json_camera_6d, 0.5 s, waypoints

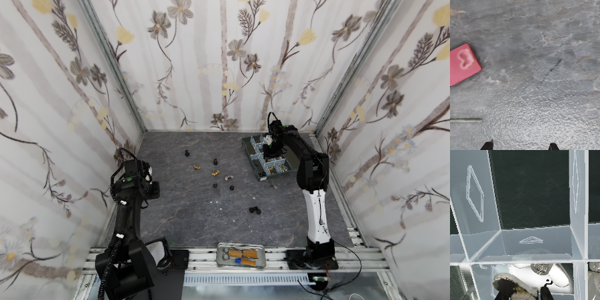R 239 42 1041, -20 52 83, 97 1 23, 20. L -321 188 806, -7 30 95, 98 -13 12, 40. Camera 884, 2 -63 -77
{"right": {"position": [0.239, 0.042, 1.041], "rotation": [-0.110, -0.851, 0.513, 0.974, 0.010, 0.226], "gripper": 0.020}, "left": {"position": [-0.321, 0.188, 0.806], "rotation": [-0.160, -0.944, 0.289, 0.985, -0.132, 0.115], "gripper": 0.040}}

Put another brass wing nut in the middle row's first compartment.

{"right": {"position": [0.241, 0.046, 1.048], "rotation": [-0.092, -0.844, 0.528, 0.977, 0.024, 0.210], "gripper": 0.035}, "left": {"position": [-0.321, 0.188, 0.806], "rotation": [-0.160, -0.944, 0.289, 0.985, -0.132, 0.115], "gripper": 0.040}}
